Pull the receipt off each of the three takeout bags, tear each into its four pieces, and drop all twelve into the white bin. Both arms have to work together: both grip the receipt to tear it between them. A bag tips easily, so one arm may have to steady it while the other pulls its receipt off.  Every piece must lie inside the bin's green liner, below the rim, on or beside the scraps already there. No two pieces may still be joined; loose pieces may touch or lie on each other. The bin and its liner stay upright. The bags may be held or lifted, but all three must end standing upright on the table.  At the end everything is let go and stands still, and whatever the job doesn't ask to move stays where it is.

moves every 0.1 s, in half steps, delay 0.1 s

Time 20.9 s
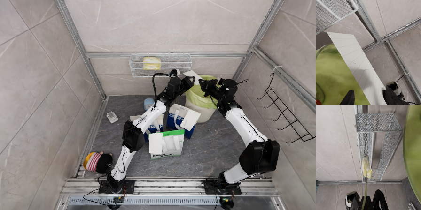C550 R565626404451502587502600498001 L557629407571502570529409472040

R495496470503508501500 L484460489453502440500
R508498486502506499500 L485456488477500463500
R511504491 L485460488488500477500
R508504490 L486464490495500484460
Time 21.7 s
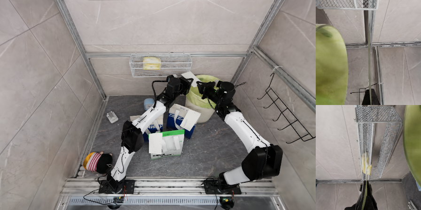C550 R562626399452503588502600498000 L557627406572498570499400499000

R505496497 L494486499
R509500499503494501500 L496494500
R514504500500488500500 L498498504500500500500
R522504493497476499500 L498500504
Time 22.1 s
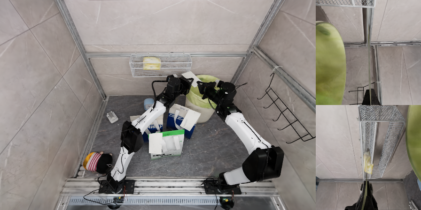C550 R562625398451501587502600500000 L557626405572498569498400499000

R529504489497468499500 L496500505
R538500478499466498500 L494500509
R546496469499468498500 L490502514
R535488480512468478500 L480500513500516500500
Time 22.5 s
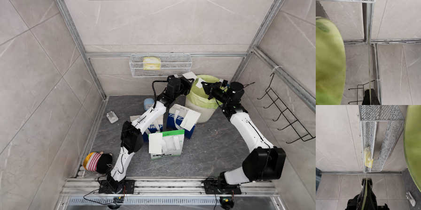C550 R570625397443501582502600500001 L558626404573498568498400499000

R517480494528466459500 L472498508501536497500
R510476524553466434500 L451500498501566494500
R512490554567466415500 L440500483502588492500
R519514571576468407500 L453506466500586493500
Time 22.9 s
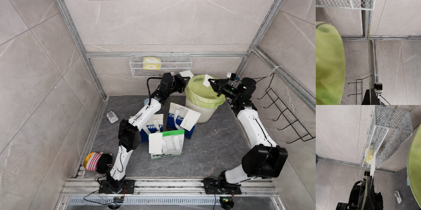C550 R577618397434499575521596520001 L550625408582496557495400500000

R522526573583470403500 L475510452500576496500
R515528554573472417500 L505518455500556500500
R509524537562476433500 L527524460498540501500
R499522517537480458500 L527528479497524502500
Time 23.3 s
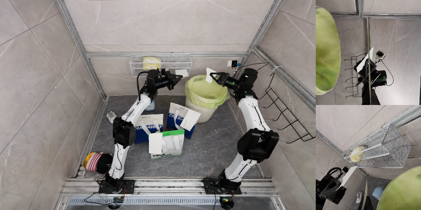C550 R582618409427501569553564555001 L541621405595491531491400500000

R494522509518486477500 L523536495497514502500
R494524506504490488500 L521538503495510503500
R495526508497492495500 L519538507495508503500
R495524508494492499500 L517538508495506503500
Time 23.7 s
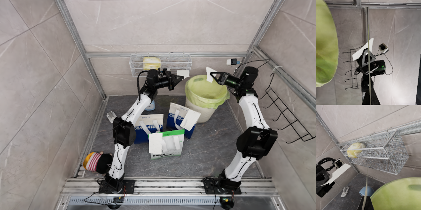C550 R582618409425502566559546566001 L542621402597491524491400500000

R496522509493492500500 L514530508495502503500
R496520509493494500500 L509516504
R499516506494496501500
R498508501
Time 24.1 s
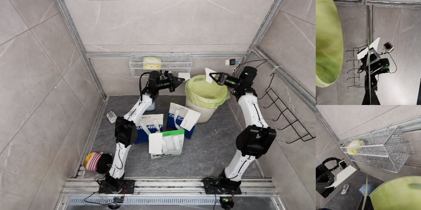C550 R582620410423504564558547567001 L544626403597493522492400503000

L497498502
L497498502
L497498502
L497498502
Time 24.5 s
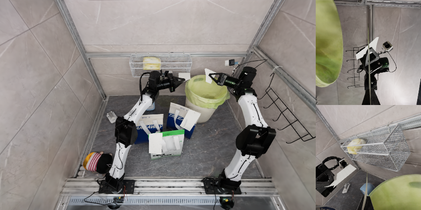C550 R582621410422504563557548567001 L544626403597493522492400503000

L497498502
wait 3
R500500500500500500540
R500500500500500500540
R500500500500500500527
hold
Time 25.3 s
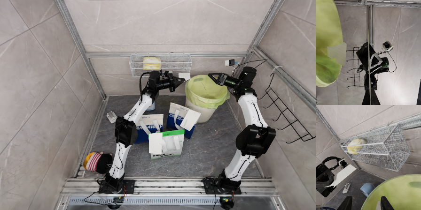C550 R582621410422504563557548567038 L544625403597493522492400503000

hold
hold
hold
R477506493493500504500
